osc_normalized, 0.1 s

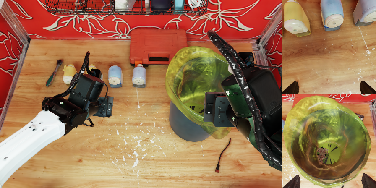R 246 -210 370, 68 0 -73, 3 -100 2, 81. L 348 147 140, 57 -7 -82, -14 -99 -1, 78. Camera 12 -24 838, 46 3 -89, 2 -100 -2

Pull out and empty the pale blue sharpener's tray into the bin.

[0.000, 0.000, 0.000, 0.000, 0.000, 0.000, -0.77, -0.001, -0.001, 0.004, -0.006, 0.003, 0.004, -0.69]
